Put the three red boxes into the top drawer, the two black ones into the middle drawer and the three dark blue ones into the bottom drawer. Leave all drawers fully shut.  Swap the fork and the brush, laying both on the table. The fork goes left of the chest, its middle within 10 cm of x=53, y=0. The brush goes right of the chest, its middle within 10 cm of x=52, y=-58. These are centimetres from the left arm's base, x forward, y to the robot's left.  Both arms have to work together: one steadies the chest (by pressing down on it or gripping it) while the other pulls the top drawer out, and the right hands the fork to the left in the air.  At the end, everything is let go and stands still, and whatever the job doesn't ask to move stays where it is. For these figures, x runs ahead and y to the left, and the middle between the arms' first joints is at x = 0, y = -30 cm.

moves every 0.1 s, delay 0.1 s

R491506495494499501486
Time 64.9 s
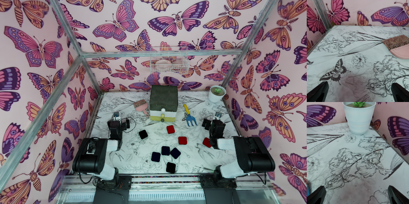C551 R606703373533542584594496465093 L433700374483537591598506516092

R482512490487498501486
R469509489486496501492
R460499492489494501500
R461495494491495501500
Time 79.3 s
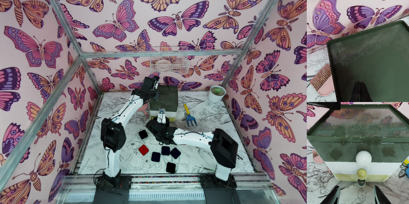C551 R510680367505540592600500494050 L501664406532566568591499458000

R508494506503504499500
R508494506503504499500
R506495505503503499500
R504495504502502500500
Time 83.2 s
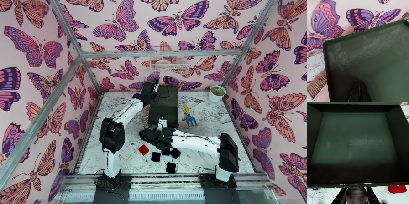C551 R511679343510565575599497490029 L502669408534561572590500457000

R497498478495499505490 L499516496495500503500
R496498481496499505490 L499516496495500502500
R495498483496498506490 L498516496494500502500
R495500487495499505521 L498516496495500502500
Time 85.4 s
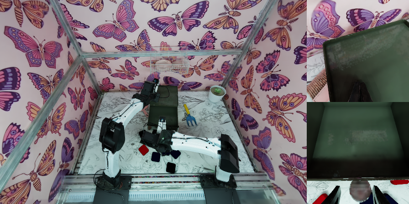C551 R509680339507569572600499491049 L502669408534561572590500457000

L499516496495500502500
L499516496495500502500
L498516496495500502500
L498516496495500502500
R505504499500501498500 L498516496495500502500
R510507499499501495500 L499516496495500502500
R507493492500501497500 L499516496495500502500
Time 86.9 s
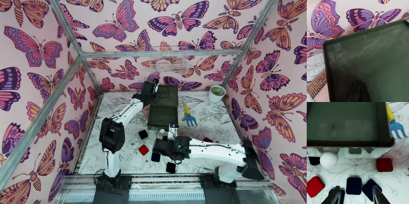C551 R525680326501574567600502496049 L502669408534561572590500457000

R535518494492501502535 L498516496495500502500
R535518498492503502520 L498516496495500502500
R536520502492505501500 L499516496495500503500
R536520505492507501500 L499516496495500502500
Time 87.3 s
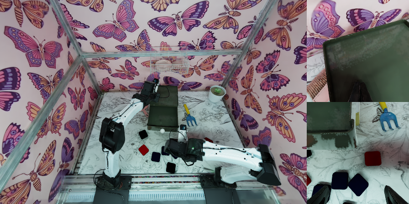C551 R538684324501579561600505492083 L502669408534561572590500457000

R533519506493507501500 L498516496495500502500
R534518508493508501500 L498516496495500502500
R535519509493508501500 L498516496495500502500
R533518509493508501500 L499516496495500502500
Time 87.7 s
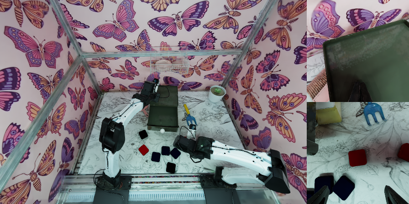C551 R551689327507583556598505480083 L502669408534561572590500457000

R533518509493507501500 L499516496495500502500
R532518510493507501500 L499516496495500502500
R531517510493506501500 L498516496495500502500
R532517511493506501500 L498516496495500502500
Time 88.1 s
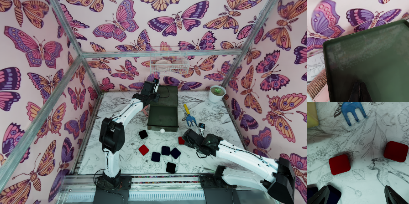C551 R564694330513586549594505467083 L502669408534561572590500457000

R532517512493506502500 L498516496495500502500
R532517512493505502500 L499516496495500502500
R531515515495505502500 L499516496495500502500
R530512518496505502500 L499516496495500502500
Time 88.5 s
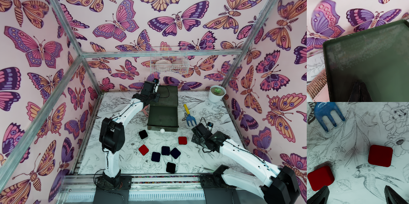C551 R577699333517589541589504455083 L502669408534561572590500457000

R529510520497505502500 L498516496495500502500
R520508517498503502500 L498516496495500502500
R514513511497501501500 L498516496495500502500
R510516506496500500500 L499516496495500502500
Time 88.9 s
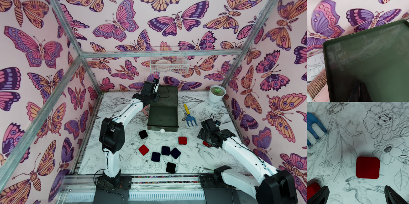C551 R586700337519590538584505446083 L502669408534561572590500457000

R511519503495501500500 L499516496495500502500
R511518502495502500500 L499516496495500502500
R509515503496501500500 L498516496495500502500
R507512503497500501500 L498516496495500502500
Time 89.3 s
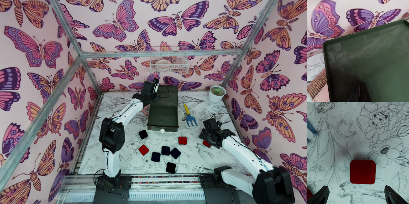C551 R590704337521592534583502444083 L502669408534561572590500457000

R506512503498500501500 L498516496495500502500
R506512502498501501500 L499516496495500502500
R506512502497501500500 L499516496495500502500
R505511503497501500500 L498516496495500502500
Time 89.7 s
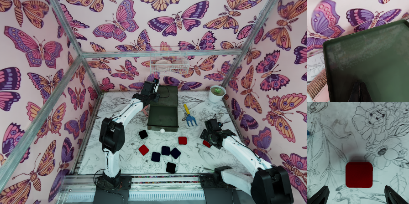C551 R592706336521592532581502442083 L502669408534561572590500457000

R504509503 L498516496495500502500
R502508503 L498516496495500502500
R501506502 L499516496495500502500
R501506502 L499516496495500502500
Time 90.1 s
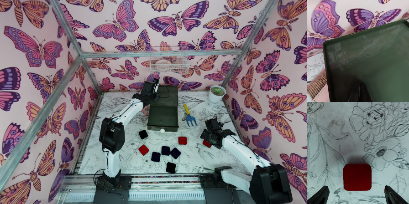C551 R593707337522592532581501441083 L502669408534561572590500457000

R501506501 L499516496495500502500
R501506501 L498516496495500502500
R501505501 L498516496495500502500
R500503501 L498516496495500502500
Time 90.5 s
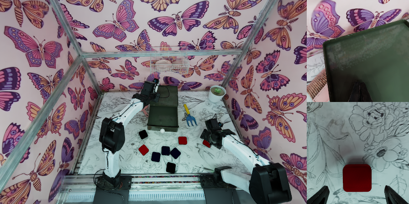C551 R593708337522593530581500441083 L502669408534561572590500457000

L499516496495500502500
L499516496495500502500
L499516496495500502500
L498516496495500502500
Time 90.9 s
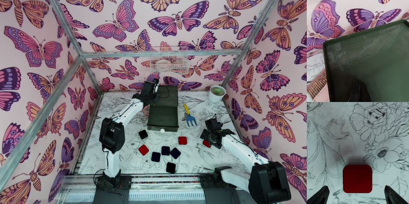C551 R593709337521593530581501442083 L502669408534561572590500457000

L498516496495500502500
R499507508504500501500 L498513496494500503500
R497514517509501502500 L498510495493500503500
R498525514507501501500 L498508494492500504500
R499530511505501501500 L497507494491500504500
R500524505502501500500 L497504492491500504500
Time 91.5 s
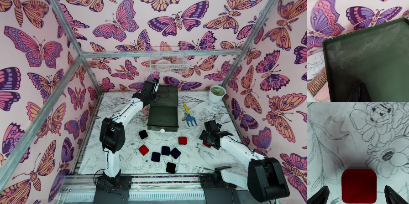C551 R593717338521593532581502442083 L502669407533564570590500457000

R501517500500501500500 L496502491490500504500
R501506501501501500460 L497487494493500503500
R501502500501501500460 L499472498497500501500
R501501499500501500460 L500464501
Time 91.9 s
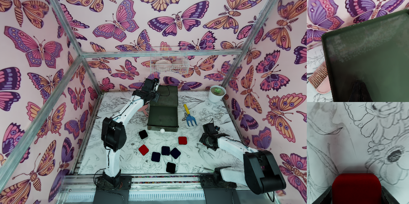C551 R593721337521593531581501441060 L501669405530572562590500457000

R501500499500501500460 L499458490505501497500
R501500500500501500460 L497451481510503495500
R501500500500501500460 L498449480512503494500
R501501496498500499490 L497450473513505494500
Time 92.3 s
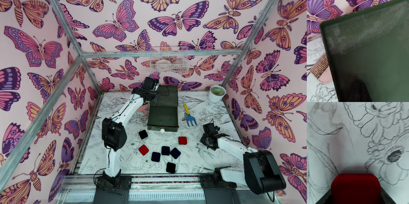C551 R593721337521593531581501441060 L498669397528578556590500456000

R501502493497500499490 L499451472515505493500
R501502492496500499490 L501451474516505492500
R502490490495500499490 L501454473515506493500
R503477489495501499490 L501457474514506493500
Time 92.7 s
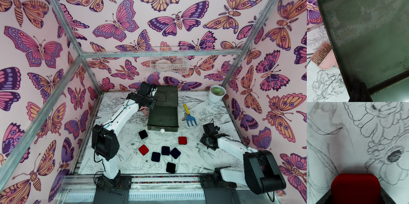C551 R593721337521593530581501441060 L494668386530578556588500453000

R504467490496502499490 L500464469511506494500
R497457497499500499490 L499468466509506495500
R490453501501499499490 L499464469511506494500
R485453501501498498490 L498462469512506494500
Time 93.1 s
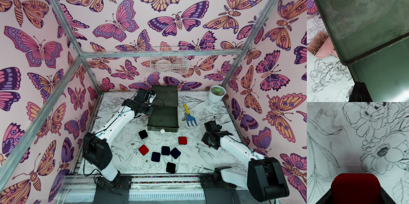C551 R593711336521594528581499441060 L490671372531581550586499449000

R489466498 L501462481513504494500
R486470500501498497490 L502463483513504493500
R481471502501497497490 L502465482513504493500
R473465509503494497490 L500464476513505493500
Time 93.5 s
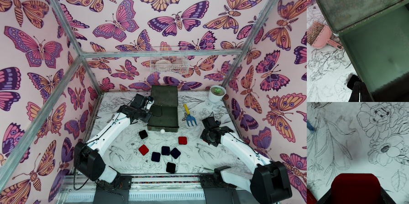C551 R586702337520593530584499446060 L487673361530584546584499446000

R481472509503497497490 L505459486515505492500
R483473507502497497490 L506459489516505491500
R481473504501497496490 L505464489516504491500
R474465507503494497490 L504469483515505491500
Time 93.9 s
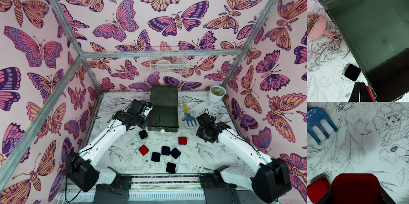C551 R578695340518593532588500453060 L484674351531585543582499442000

R480470507504496497490 L506464491516504490500
R482471505503496497490 L508466495517504490540
R480471505502495496490 L510472497517505489540
R473466507503492496490 L510479494517506489540
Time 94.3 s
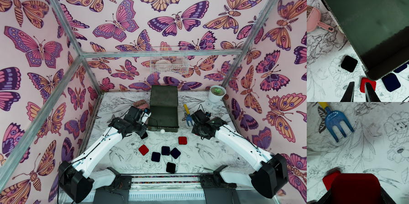C551 R570687343516592536592500460060 L482677342532586540580499439039

R480471506503495496490 L512471502518505489540
R482471505503495496490 L514472506520505488538
R481470504502495496490 L514477508520505488519
R474465506503493496490 L512488504518505489500
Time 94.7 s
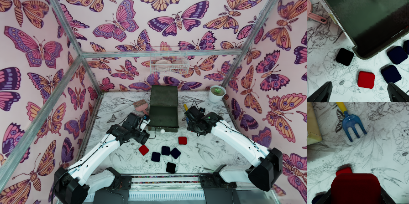C551 R561679345513591539595500468060 L480684335533586538577499436084

R481472505503496497490 L514479510518504489500
R482473504503496497490 L516478513519504488500
R481473504503496496490 L517480513519504488500
R473466507504494497490 L516489508518505488500
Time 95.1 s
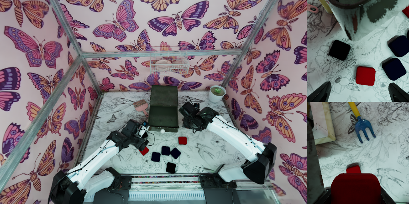C551 R552671347511590541597500475060 L478692330534587536575499434084

R480473505504495497490 L517481512518505488500
R479477505504496498490 L518480515518505487500
R476480505503495498490 L520481516519505487500
R466477509504494499490 L519488512519505487500
